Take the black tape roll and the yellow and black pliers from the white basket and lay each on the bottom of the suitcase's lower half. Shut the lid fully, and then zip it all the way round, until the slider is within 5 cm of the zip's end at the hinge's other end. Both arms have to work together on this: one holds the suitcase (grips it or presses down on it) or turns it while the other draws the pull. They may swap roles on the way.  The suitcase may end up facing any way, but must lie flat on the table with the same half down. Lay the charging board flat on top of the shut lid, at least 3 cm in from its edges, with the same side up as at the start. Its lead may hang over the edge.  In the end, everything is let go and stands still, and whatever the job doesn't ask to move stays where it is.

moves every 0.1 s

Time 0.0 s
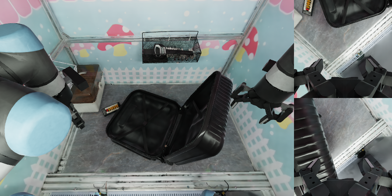C551 R584604312500600502575501434085 L436607309500600499573499432085

L499499505500499501465
L499499509501498502465
L497497522502495504465
L495496534503492506490
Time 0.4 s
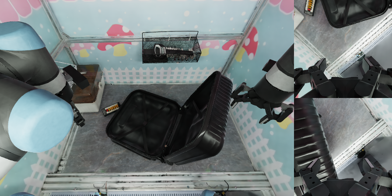C551 R584604312500600502575501434085 L436606311499600500574500433073

L492495553505488510477
L489494568506485512492
L486495585508482515500
L484496596510480517500
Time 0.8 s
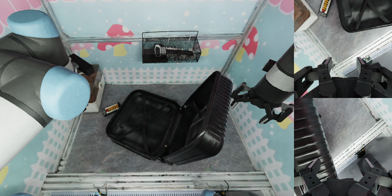C551 R584604312500600502575501434085 L434605324491600503580509441050

L482500604512478518500
L481503609513477518500
L480507611514477518500
L478511611514477518500
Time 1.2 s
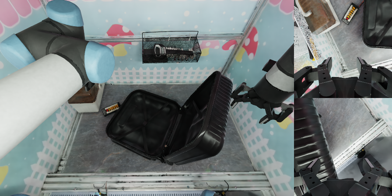C551 R584604312500600502575501434085 L430605352473596511587529460050

L476516610515478519500
L474521609516478519500
L471527607517480520500
L469531605518481521500
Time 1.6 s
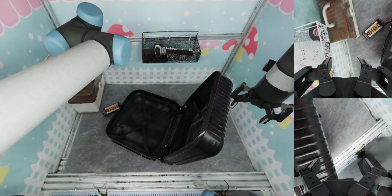C551 R584604312500600502575501434085 L424609379456588516586547481050

L465537602519483524500
L462541599520484526500
L458545592520487530500
L455548585521489533500
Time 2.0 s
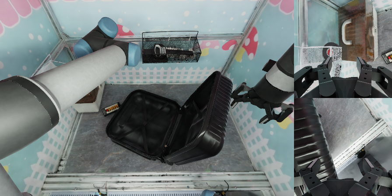C551 R584604312500600502575501434085 L415618403436573523575566501050

L454547572520492537500
L454546560519495540500
L457540546517497543500
L462535536515499545500
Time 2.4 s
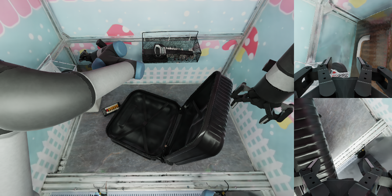C551 R584604312500600502575501434085 L404629419415545529550585517050

L468527527511500547500
L473521522508499548500
L479512518502498542500
L482508508498495535500
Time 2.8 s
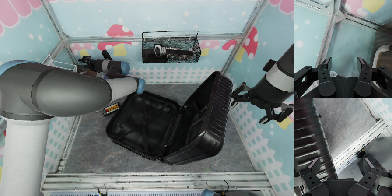C551 R584604312500600502575501434085 L397633426405507531515596524050

L482504504492490533500
L480505494488484529500
L476507484485479526500
L477511477485478520500
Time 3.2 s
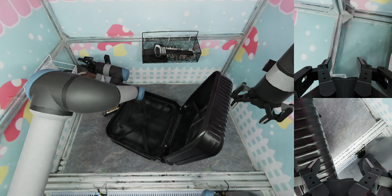C551 R584604312500600502575501434085 L393633427404485522489598517050

L479514473485478515500
L483514476488482509500
L487513479491486506500
L491510486494491503500
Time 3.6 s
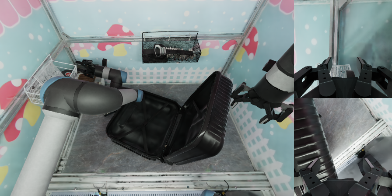C551 R584604312500600502575501434085 L389636421403477509477597505050

L494507491496494502500
L496505495498497501500
L498504497
L499503498
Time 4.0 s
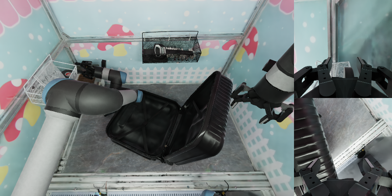C551 R584604312500600502575501434085 L388637420403476506476597502050

L499503499
L499502499
hold
hold
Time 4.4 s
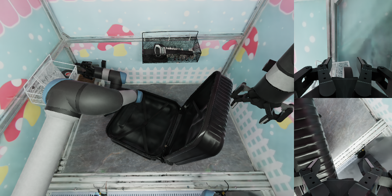C551 R584604312500600502575501434085 L388637419403476506476597502050

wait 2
L498500498500499501500
L497501496500497501500
L492502490500493502500
L489502485500490502500
L487502482500488502500
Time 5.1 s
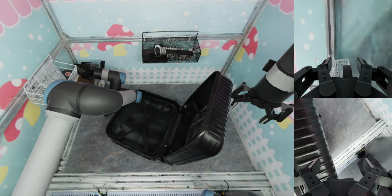C551 R584604312500600502575501434085 L386638417403475501475597500050

L486502481500488502500
L488502483500490502500
L490501487500492502500
L493501491500495501500
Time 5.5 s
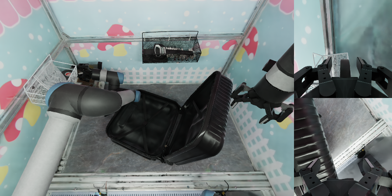C551 R584604312500600502575501434085 L383638413404473493473596498050

L496500495500497501500
L498500497
hold
hold
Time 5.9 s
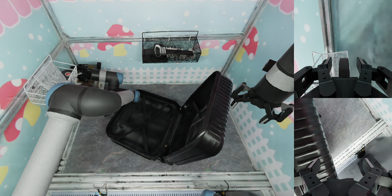C551 R584604312500600502575501434085 L383639412404472491472596497050

L500499500500500500460
L500499500500500500460
L500499500500500500460
hold
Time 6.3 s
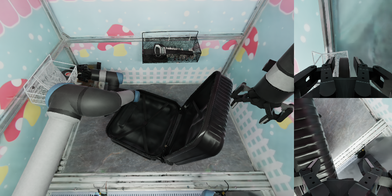C551 R584604312500600502575501434085 L383639412404472491472596497031

L500500500500500500461
L500500500500500500476
L500500500500500500481
L500500500500500500481
L501500505500501500481
L501500510
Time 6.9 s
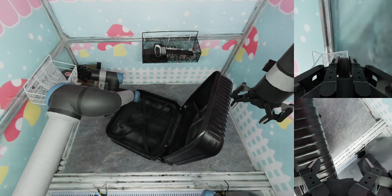C551 R584604312500600502575501434085 L383639412404472491472596497019

L502500521500504500490
L502500532500507500490
L504500540500511499490
L506501546500514498490
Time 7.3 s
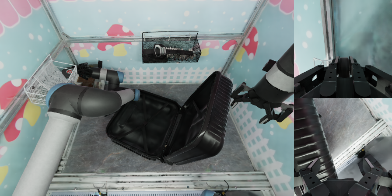C551 R584604312500600502575501434085 L383639419404472496472596498019

L511500547502517497490
L516497547503518496490
L529495540509522491490
L540493534514525486490
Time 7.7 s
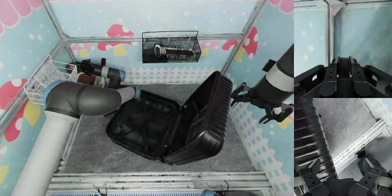C551 R584604312500600502575501434085 L386638430404475510476597505019

L551494520519526479490
L558496508521526473490
L562497491520522466490
L564498477517518461490
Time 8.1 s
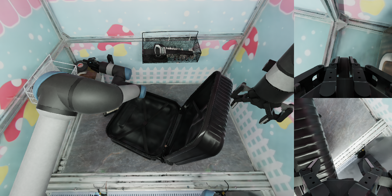C551 R584604312500600502575501434085 L399638433404492528499597523019

L565497463510513457490
L566496451504509454490
L565502443500506453490
L565508440498504452490
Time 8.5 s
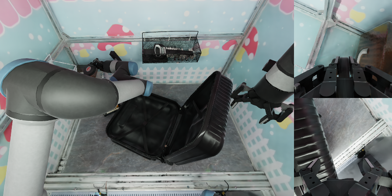C551 R584604312500600502575501434085 L414637424411525538537589527019

L564521445499502452490
L563532452501500452490
L564541461503498452490
L565547469505496452490
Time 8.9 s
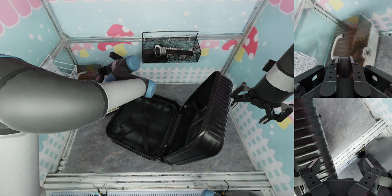C551 R584604312500600502575501434085 L429645412428558538569568527019

L567549477507494452490
L569549483508494452490
L572547488508493452490
L574545491508493452490
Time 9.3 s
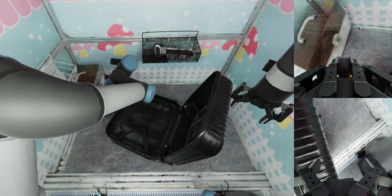C551 R584604312500600502575501434085 L444657408454580539588534534019

L576540493507493452490
L577536494507493452490
L578530494505494451490
L579525493505495451490
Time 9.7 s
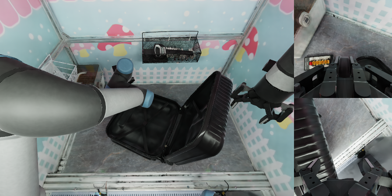C551 R584604312500600502575501434085 L463666406486589543591495541019

L579519490503496451490
L580515488502497451490
L579511483500499451490
L578509479499501451490
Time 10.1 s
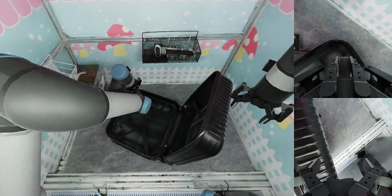C551 R584604312500600502575501434085 L482670404522587545580458542019

L572520475498503454490
L566531473497505457490
L547547477498504469490
L531560483498503479490
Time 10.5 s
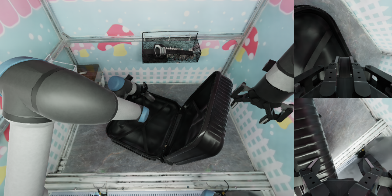C551 R584604312500600502575501434085 L498677399552574543562433541019

L516564488499502489490
L507564491499501494490
L502556494
L500547495
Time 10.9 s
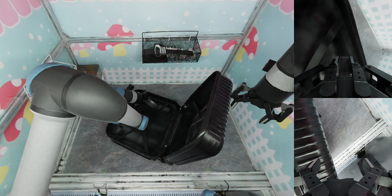C551 R584604312500600502575501434085 L501692396557571541558429541019

L500537496
L500530498
L500523499
L501518500
